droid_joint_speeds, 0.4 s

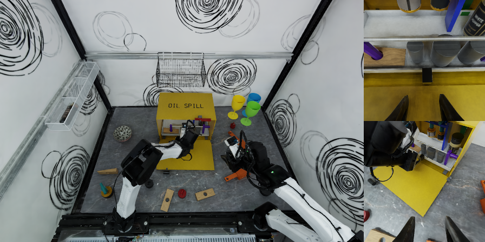R joints 24 50 38 -26 -7 -6, 254 -161 194, 65 44 -62, 57 -82 0, 42. L joints -41 119 72 -2 -28 -29, 433 31 55, 74 -2 -67, -3 -100 0, 41. Camera -119 63 901, 64 -2 -77, -1 -100 1

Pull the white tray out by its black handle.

[0.00, 0.00, 0.00, 0.00, 0.00, 0.00, 0.53, 0.00, 0.01, 0.01, -0.01, 0.01, -0.01, 0.56]
